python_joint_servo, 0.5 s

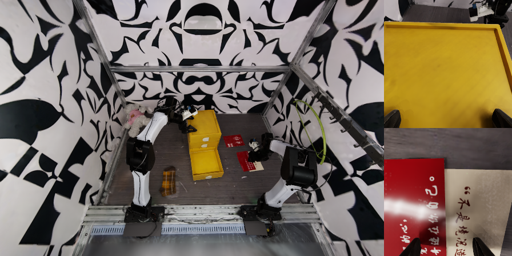R joints -12 100 56 -39 -8 -21, 309 -353 17, 14 10 -98, 15 -99 -8, 49. L joints -15 117 110 -50 50 50, 438 49 235, 13 -83 -55, -99 -15 0, 89. Camera -127 76 894, 63 -2 -78, -1 -100 2
right.servo_j([-0.211, 1.747, 0.976, -0.681, -0.131, -0.370])
right.gripper.move(0.049)
left.servo_j([-0.268, 2.046, 1.928, -0.873, 0.872, 0.878])
left.gripper.move(0.089)

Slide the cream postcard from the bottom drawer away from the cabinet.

right.servo_j([-0.209, 1.753, 0.980, -0.689, -0.157, -0.365])
right.gripper.move(0.050)
left.servo_j([-0.266, 2.063, 1.924, -0.902, 0.838, 0.896])
left.gripper.move(0.090)
